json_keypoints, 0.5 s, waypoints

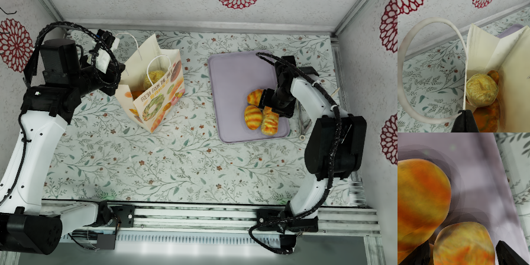R 384 -271 38, 0 1 -100, -33 -95 -1, 70. L 401 221 275, 69 -41 -60, -52 -85 -2, 2. Camera 35 1 874, 29 0 -96, 2 -100 1
{"right": {"points": [384.3, -272.6, 157.5, 398.6, -229.0, 37.9, 369.3, -314.0, 37.2]}, "left": {"points": [319.1, 270.5, 346.8, 395.8, 212.3, 274.4, 407.1, 230.6, 274.8]}}

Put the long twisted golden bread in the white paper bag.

{"right": {"points": [386.6, -273.1, 150.2, 399.5, -230.1, 30.3, 371.1, -314.8, 30.1]}, "left": {"points": [319.1, 270.5, 346.7, 396.1, 212.9, 274.3, 406.6, 230.0, 274.7]}}
